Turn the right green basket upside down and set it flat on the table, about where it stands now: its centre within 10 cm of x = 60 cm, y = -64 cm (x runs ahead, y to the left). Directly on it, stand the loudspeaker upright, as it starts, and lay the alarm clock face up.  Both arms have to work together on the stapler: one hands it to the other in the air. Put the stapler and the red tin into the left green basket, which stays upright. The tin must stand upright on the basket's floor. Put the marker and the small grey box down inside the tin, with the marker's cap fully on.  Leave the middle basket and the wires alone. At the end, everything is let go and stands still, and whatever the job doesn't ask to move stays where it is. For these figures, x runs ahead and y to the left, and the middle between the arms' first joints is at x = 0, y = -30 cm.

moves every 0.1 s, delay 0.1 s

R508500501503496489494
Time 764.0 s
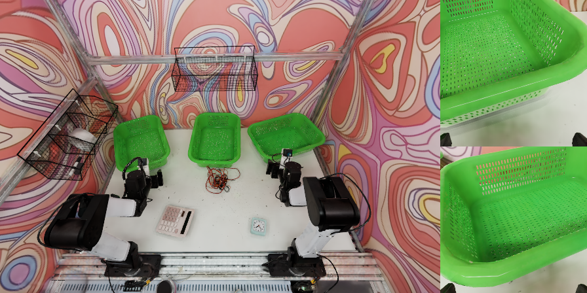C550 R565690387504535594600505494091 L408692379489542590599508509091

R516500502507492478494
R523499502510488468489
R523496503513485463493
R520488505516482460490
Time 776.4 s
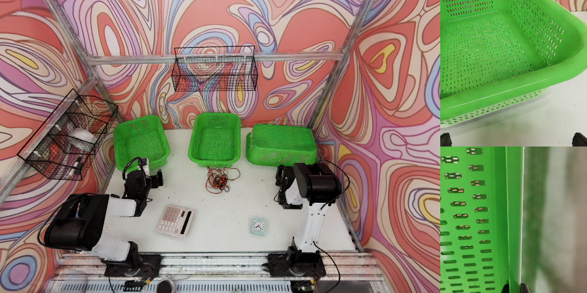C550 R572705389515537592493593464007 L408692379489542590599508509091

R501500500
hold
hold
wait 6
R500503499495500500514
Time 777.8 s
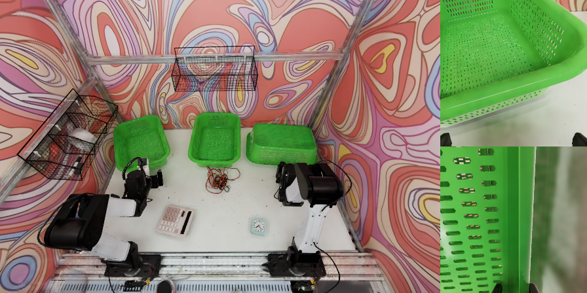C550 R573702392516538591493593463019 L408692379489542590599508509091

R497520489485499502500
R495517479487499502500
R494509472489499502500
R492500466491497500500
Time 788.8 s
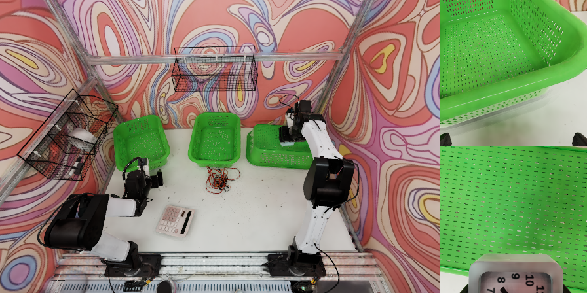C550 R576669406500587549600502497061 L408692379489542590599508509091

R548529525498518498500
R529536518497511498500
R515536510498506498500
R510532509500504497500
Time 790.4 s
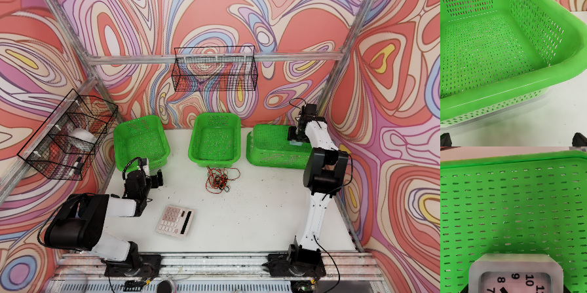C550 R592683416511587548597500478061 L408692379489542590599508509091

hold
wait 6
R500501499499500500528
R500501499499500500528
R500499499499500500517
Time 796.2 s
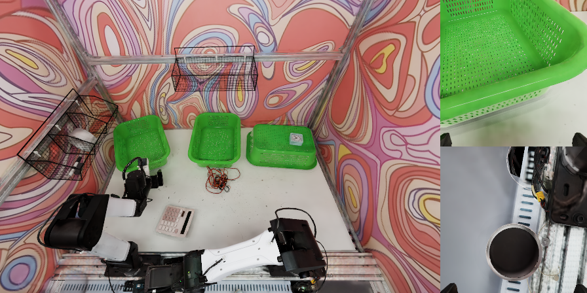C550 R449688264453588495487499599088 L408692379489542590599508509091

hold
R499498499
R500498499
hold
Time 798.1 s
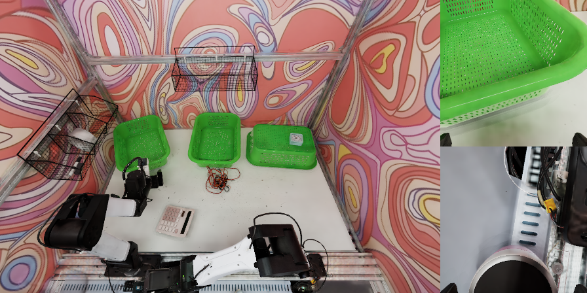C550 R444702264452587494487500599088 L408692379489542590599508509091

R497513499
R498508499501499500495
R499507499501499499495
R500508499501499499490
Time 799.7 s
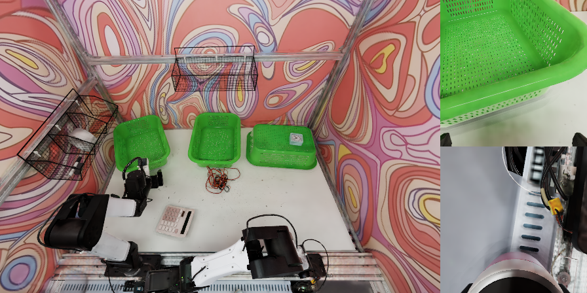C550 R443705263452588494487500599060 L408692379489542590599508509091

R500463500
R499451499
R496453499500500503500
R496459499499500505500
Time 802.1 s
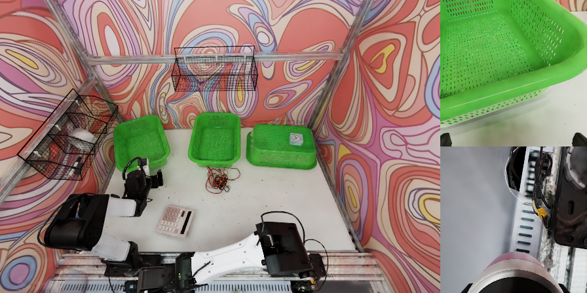C550 R443693268453588496491500600060 L408692379489542590599508509091

R515468586500520501500
R521463580500520502500
R527466574500519501500
R533470571500519499500
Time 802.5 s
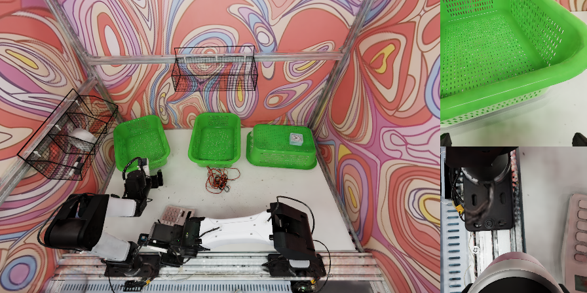C550 R447684293452587506512500599060 L408692379489542590599508509091

R536471571499519499500
R541469570499520499500
R543465568500520500500
R544463566500520501500
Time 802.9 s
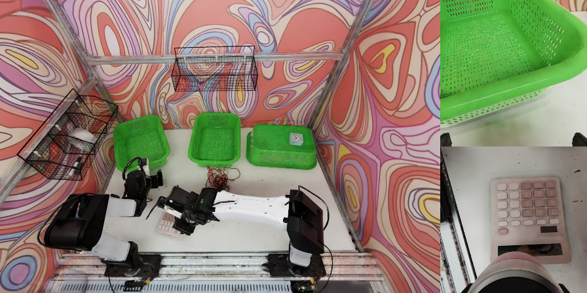C550 R459677317456588516535500594060 L408692379489542590599508509091

R545464565501521501500
R546470566500521501500
R546476567500521501500
R546482568500522501500
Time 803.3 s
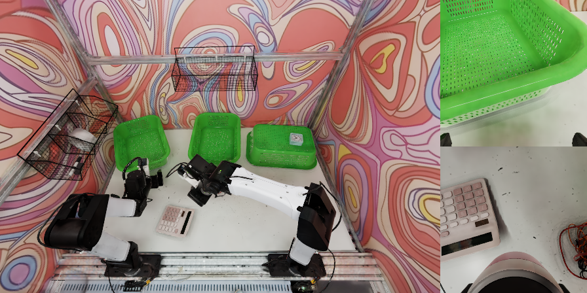C550 R474668340461588527557500582060 L408692379489542590599508509091

R544486569500521501500
R542492569500521500500
R541501571499520499500
R544507568498520499500
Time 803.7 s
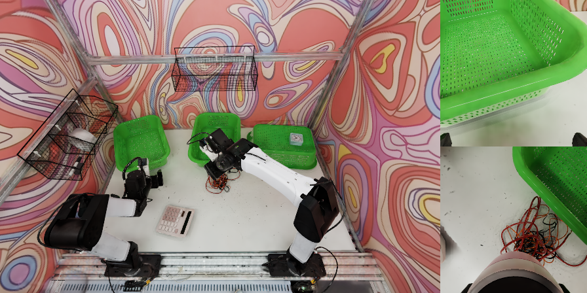C550 R491663366469587539578500563060 L408692379489542590599508509091

R548509566498519499500
R553506563499519500500
R556504561500519500500
R560503557500519500500
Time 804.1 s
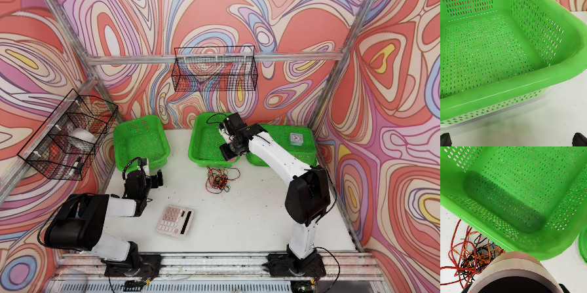C550 R509665387479588544590500543060 L408692379489542590599508509091

R562504554500518500500
R566505550499518500500
R569506546499518500500
R572507541499518500500
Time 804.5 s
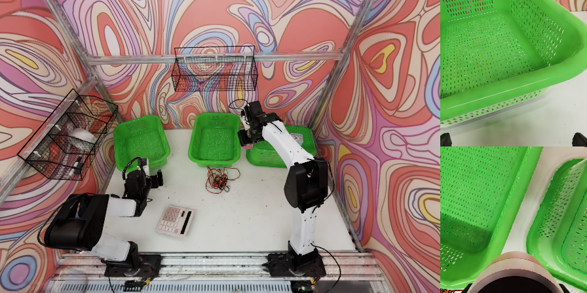C550 R531666404489587548597500523060 L408692379489542590599508509091

R574507537498518500500
R571510532498516500500
R567512529498515500500
R545524522498510500500
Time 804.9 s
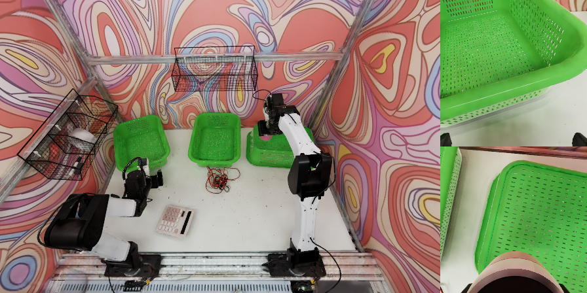C550 R556667415499587549600500503060 L408692379489542590599508509091

R525534519498505500500
R508536513
R499535511
R498525507
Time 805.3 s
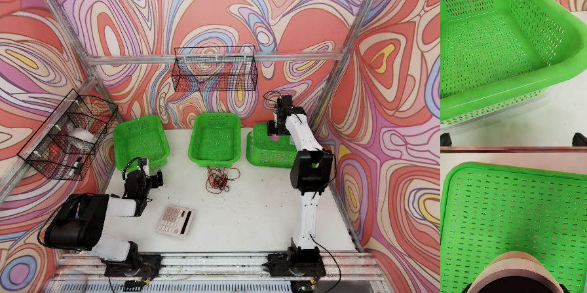C550 R564675418502588547600499497060 L408692379489542590599508509091

R498515507
R498507508
R498506506
R498507504
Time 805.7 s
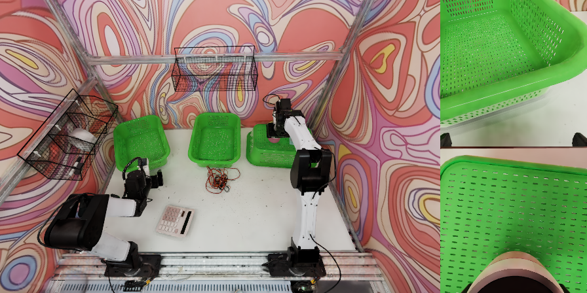C550 R564678419502588547600499497060 L408692379489542590599508509091

R499507504
R499507503
R499507502
R499504501
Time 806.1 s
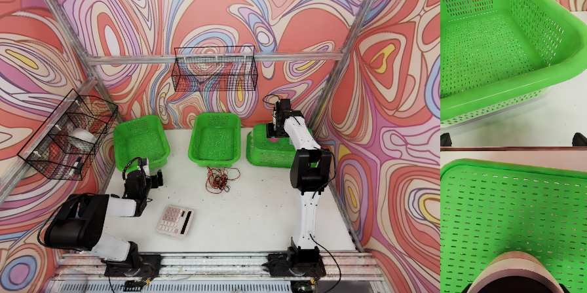C550 R564679420502588548600499497060 L408692379489542590599508509091

R499501500
R499502499
hold
hold
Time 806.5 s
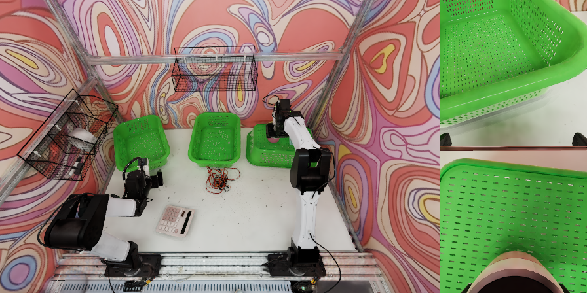C550 R563679420501587548600499498060 L408692379489542590599508509091

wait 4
R500501498
R500501498
R500501498499500500529
R500501498499500500529
R500500499500500500518
hold
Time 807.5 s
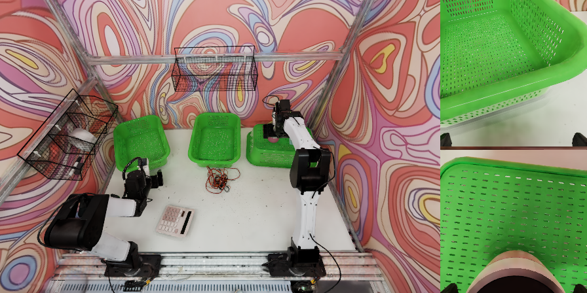C550 R563680420501588548600500498087 L408692379489542590599508509091

hold
R500497501
R500484495
R501472489
R501460474
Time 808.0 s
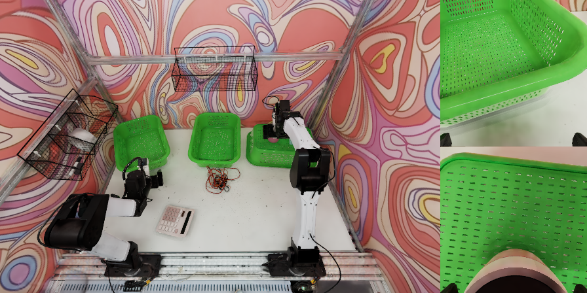C550 R563681419501588547600500498087 L408692379489542590599508509091

R501447462
R501441445
R500444434
R481459433500499501500
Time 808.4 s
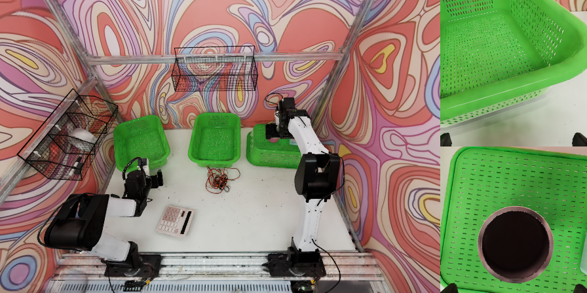C550 R563667405501588548600500498087 L408692379489542590599508509091

R462471439498497502500
R439486451496495502495
R430497457494496503495
R430501458494498503492
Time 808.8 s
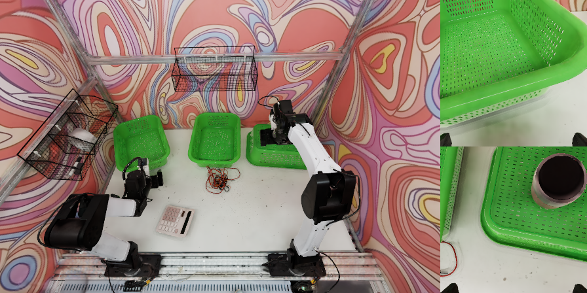C550 R545660389494588546600502508083 L408692379489542590599508509091

R435500456494500503495
R441497450495501502493
R444493448495501502495
R449494442495501502493
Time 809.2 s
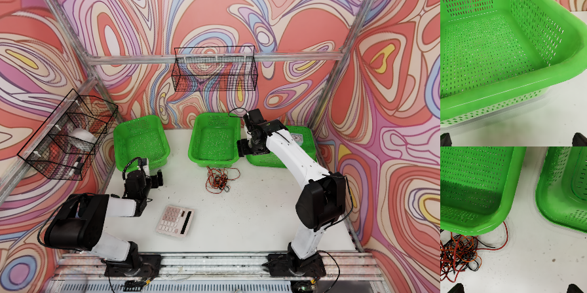C550 R519662376487591539598506517075 L408692379489542590599508509091

R453496439494501501500
R459499434494501500495
R463499432494500500500
R469502429494500499500
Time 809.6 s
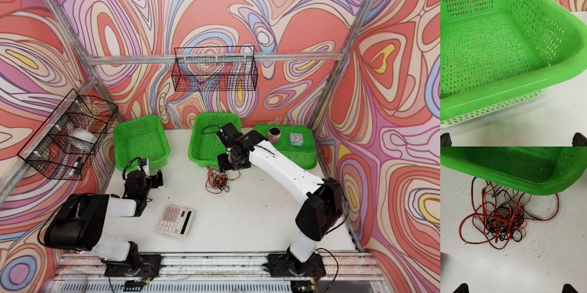C550 R502662359483593533597509524070 L408692379489542590599508509091

R473503428494501499500
R478505427494501498500
R482507426494501498500
R489509425495501497500
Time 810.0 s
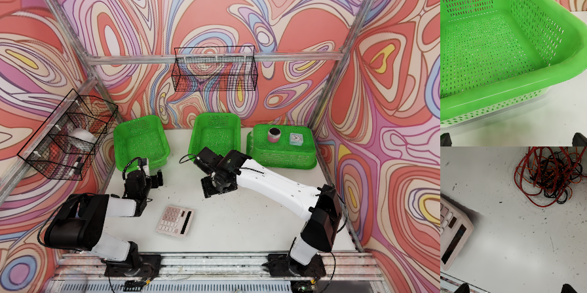C550 R487666331481596523594511533069 L408692379489542590599508509091

R495511424495500497500
R503512424495500497500
R508512425496500497500
R515512426496500496500
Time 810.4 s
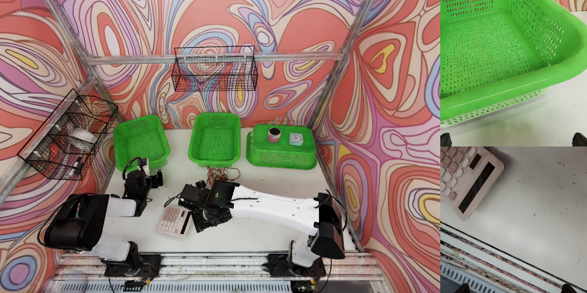C550 R482671307483597515591510540069 L408692379489542590599508509091

R518512427496500496500
R526513430496500495500
R532514431495500495500
R540515434495499494500
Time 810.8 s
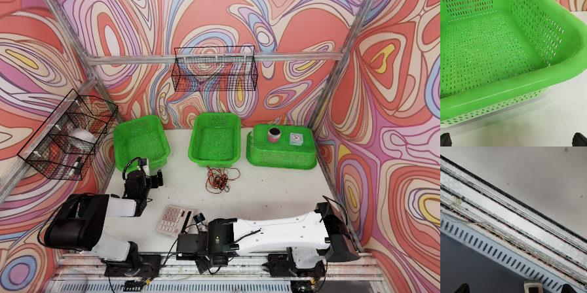C550 R486676281486599509587508548069 L408692379489542590599508509091

R545515436495499494500
R551516441496498493500
R555517445497498493500
R561518453498498492500
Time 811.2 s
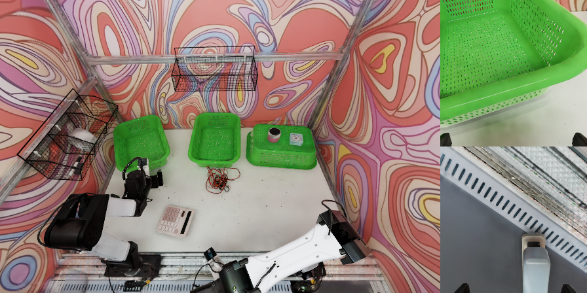C550 R502684255494600502581503558069 L408692379489542590599508509091

R565519458498498491500
R545511476499501494500
R524504492500505497500
R506498502500507500500
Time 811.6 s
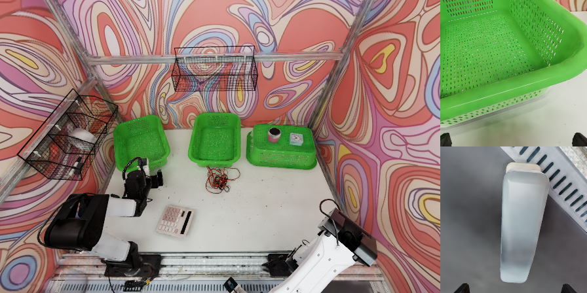C550 R517689243501600499577500564069 L408692379489542590599508509091

R503497505501506500500
R504497506502504500500
R504497507502503499500
R504498507502502499500
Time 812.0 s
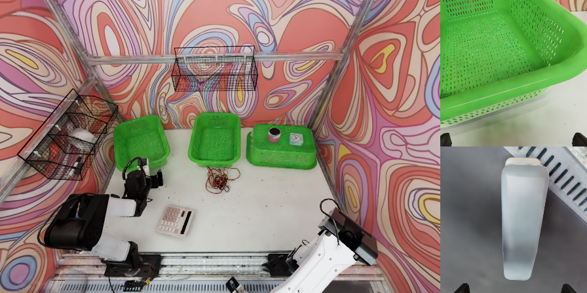C550 R516689243500600498579501561069 L408692379489542590599508509091

R504499506
R503500505
R501500504
R500500503
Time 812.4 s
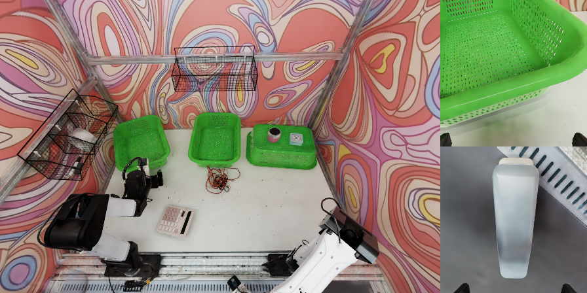C550 R518688244501600499580499560069 L408692379489542590599508509091

R499500502
hold
hold
hold
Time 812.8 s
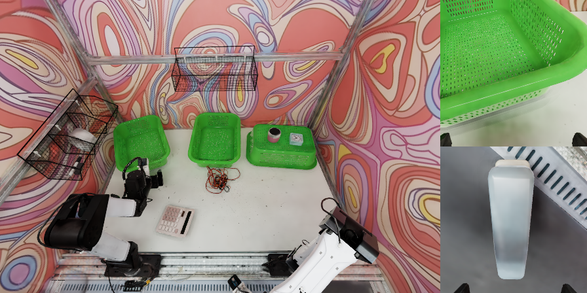C550 R518688244501600500580499560069 L408692379489542590599508509091

hold
hold
R491507510
R482513520500501501500
R483513518
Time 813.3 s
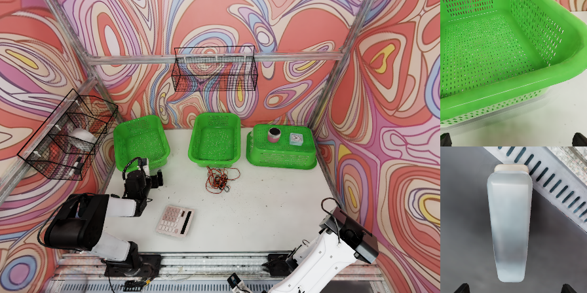C550 R516690248502600501582498557069 L408692379489542590599508509091

R480514517
R476516517499496501500
R480515514499497500500
R488511506499496500500
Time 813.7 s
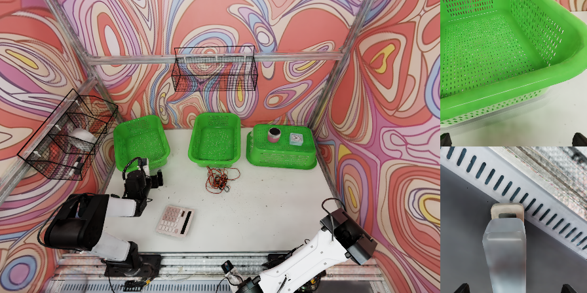C550 R510694256502600501584498554069 L408692379489542590599508509091

R494505497499494501500
R497511495499495501500
R498518495499496501500
R498524496
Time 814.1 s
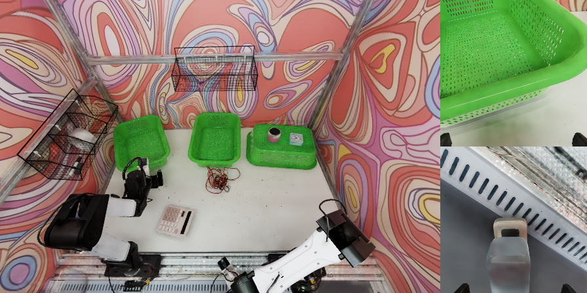C550 R510696256501600501583499556069 L408692379489542590599508509091

R496525496
R494521494
R494516494499498502500
R494513494499498502500
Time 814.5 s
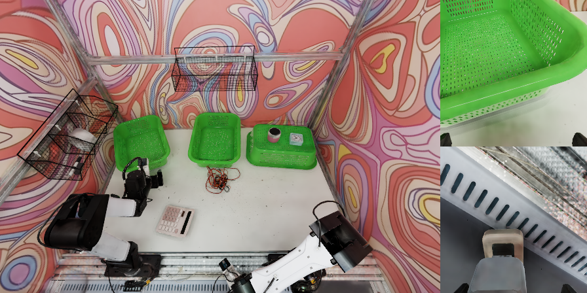C550 R510702256502600501582498557069 L408692379489542590599508509091

R495513495
R496510495
R497507496
R497504496499498500460
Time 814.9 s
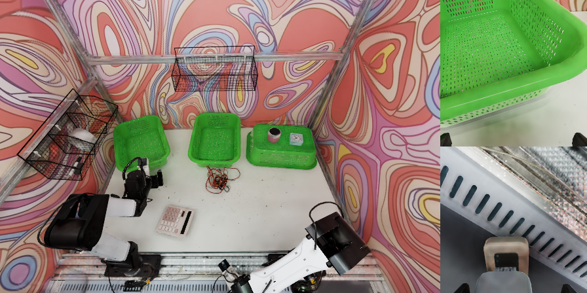C550 R509705256501600501582499557069 L408692379489542590599508509091

R498504496499498500460
R499504496499498500460
R500504496500497499467
R500504497500498499467
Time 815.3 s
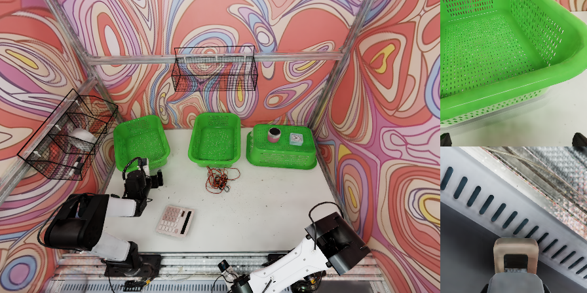C550 R509705256500600500582500557034 L408692379489542590599508509091

R500504497500498499467
R501489498
R502473498
R500459497
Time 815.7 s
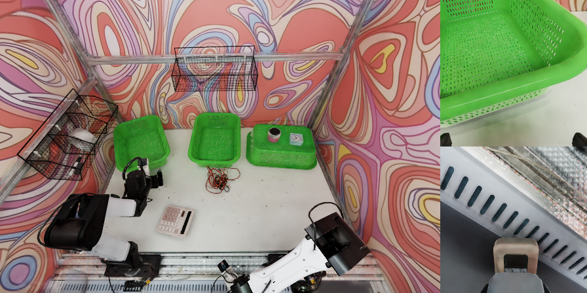C550 R509704256501600501582499557034 L408692379489542590599508509091

R500448497
R500457497
R504471499
R507485501
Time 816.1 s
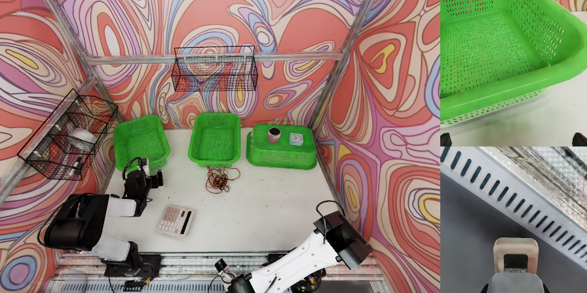C550 R507694255500600501582499557034 L408692379489542590599508509091

R505489500
R502489498
R500489497
R499489497498500502490
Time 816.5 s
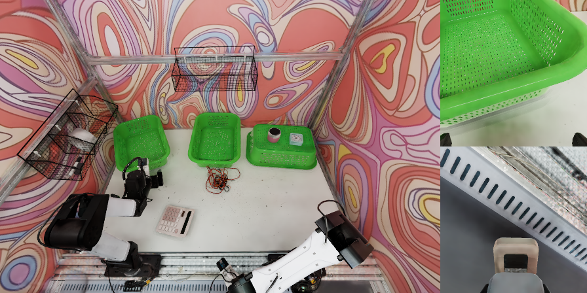C550 R509693256503600502582496558034 L408692379489542590599508509091

R498491496497500502490
R498495497
R500499498
hold
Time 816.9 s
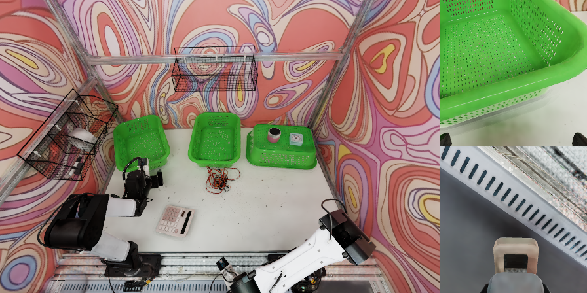C550 R509691256501600501582499558034 L408692379489542590599508509091

hold
hold
hold
hold
hold
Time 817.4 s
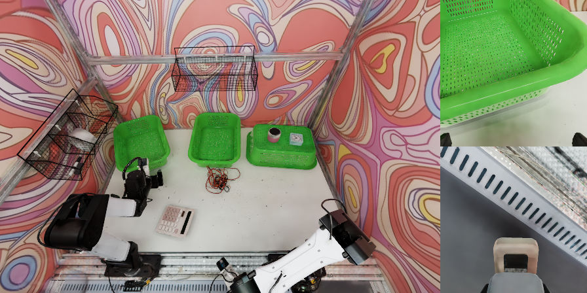C550 R509691255501600500581499558034 L408692379489542590599508509091

hold
R482487514500510501490
R465473527501521501490
R453463543501529500490 L505486489495505499491
R453464551502531499490 L511472477491510497491
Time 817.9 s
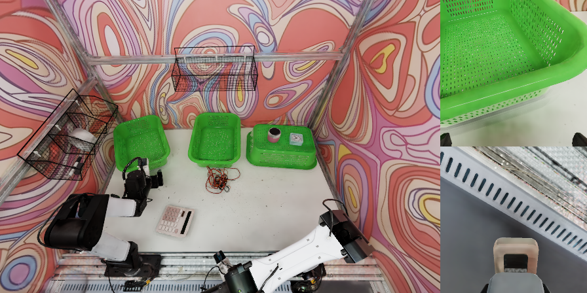C550 R499682261497600498590504544034 L408692378489544589599508508088

R465474560502532495490 L517460468487515496487
R473481564502533493490 L520460464483518496492
R478489569501533493490 L527480460476520497489
R481495571501533494490 L534496455472521497493
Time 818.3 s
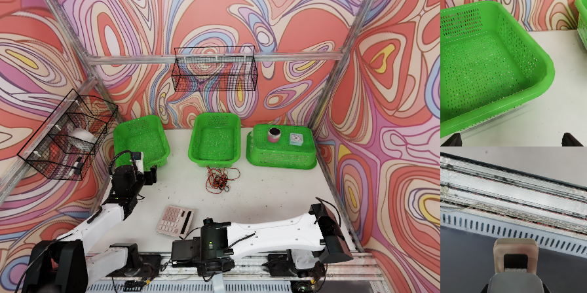C550 R485673282496600499599504511034 L412670372503544590600505494072

R487500574500533494490 L545506455473521498493
R490503575500532495490 L552507458477520499500
R496505576500532496490 L557507462482519500500
R501506576500531496490 L554505466487516500500
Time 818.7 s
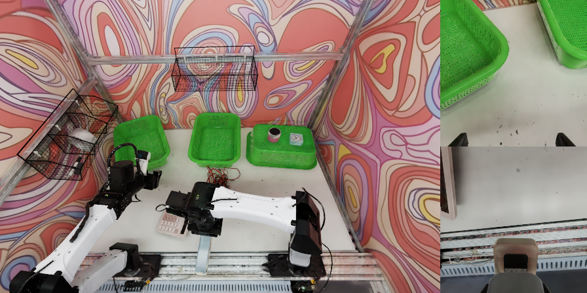C550 R481672305498600499598502481034 L424668362519559578597502475066

R508505575500530496490 L550502467491512500500
R512505576499530496490 L546498469493510501500
R519506574499529497490 L542494469495508501500
R524506573499528496490 L539492469496507501500
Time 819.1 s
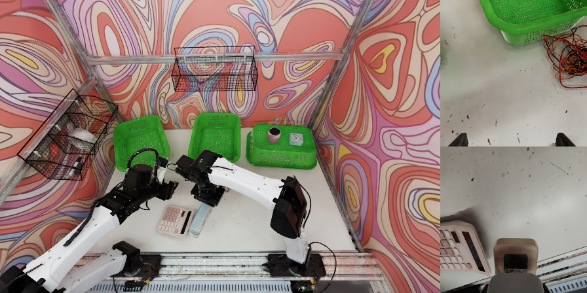C550 R483672334497600500585502447034 L445669350534567566589500454066

R519507547499520496490 L536493466497507502500
R511506522499511496490 L534493464497507502500
R505507502498504496490 L530492462497507502500
R501506496498502497490 L528492460498506502500
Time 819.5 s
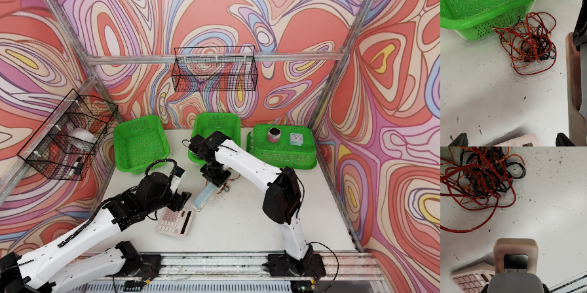C550 R489672347499600501576502435034 L458668339542569559582500442066

R500506498498502498490 L525493458498506503500
R499506499499502498490 L522494456498506503500
R499506499 L510495474498502503500
R499504499 L500497490499497503500
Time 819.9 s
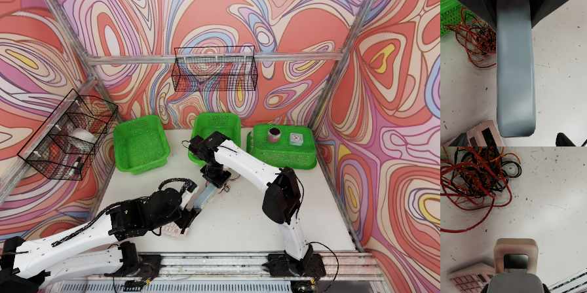C550 R489673346500600500575500434034 L470666321550571550571499429066

L493499502499494503500
L494499503500495502500
L495498503500497501500
L496497503
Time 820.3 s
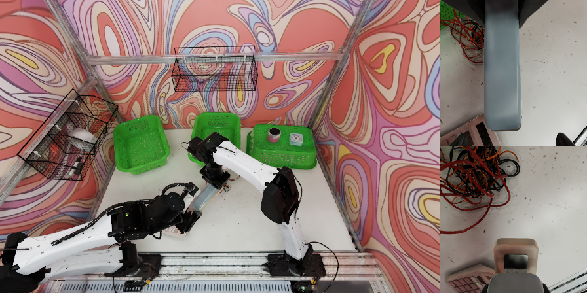C550 R489674346501600499575499433034 L469667321547572551573500432066

L497497502
L498497501
L499499501
hold
